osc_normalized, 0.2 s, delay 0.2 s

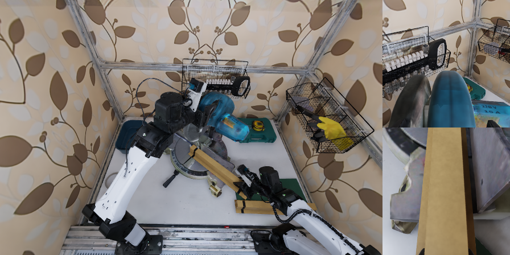R 237 -151 114, 51 56 -65, 73 -68 0, 30. L 356 31 517, 72 -68 -14, -68 -73 0, 65. Camera -92 96 909, 65 -2 -76, -1 -100 2

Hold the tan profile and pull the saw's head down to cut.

[0.000, -0.001, -0.004, 0.000, 0.000, 0.000, 0.78, -0.002, 0.001, 0.000, 0.000, 0.000, 0.000, -0.37]
